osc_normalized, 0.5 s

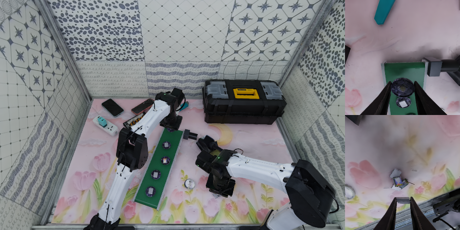R 155 -142 50, -8 -12 -99, -39 -91 14, 24. L 469 59 82, 17 -7 -98, -34 -94 0, 42. Camera -111 59 887, 64 0 -77, 0 -100 0

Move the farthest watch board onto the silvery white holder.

[0.003, -0.106, 0.011, 0.063, 0.006, 0.439, 0.62, -0.359, -0.087, 0.002, 0.006, 0.014, 0.002, 0.29]
